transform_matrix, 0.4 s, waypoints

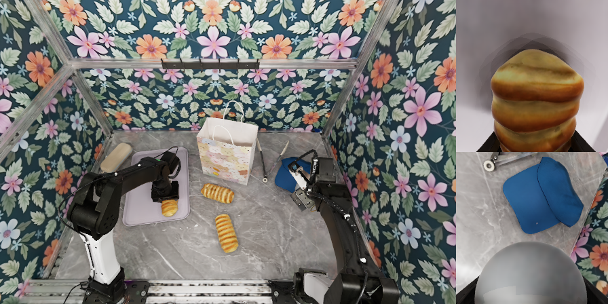R 298 -349 170, 51 -14 -85, 45 -80 40, 90. L 339 188 24, 2 1 -100, 15 -99 0, 56. Camera -105 -61 893, 63 0 -78, 0 -100 0
right matrix: 0.734 0.452 0.506 0.298 0.587 -0.798 -0.137 -0.349 0.342 0.398 -0.851 0.170; gripper: 0.090
left matrix: 0.989 0.146 0.022 0.339 0.146 -0.989 0.008 0.188 0.023 -0.004 -1.000 0.024; gripper: 0.056

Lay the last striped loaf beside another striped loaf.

right matrix: 0.734 0.452 0.507 0.298 0.586 -0.799 -0.137 -0.349 0.343 0.398 -0.851 0.170; gripper: 0.049
left matrix: 0.986 0.165 -0.010 0.329 0.165 -0.986 0.016 0.189 -0.008 -0.017 -1.000 0.054; gripper: 0.014
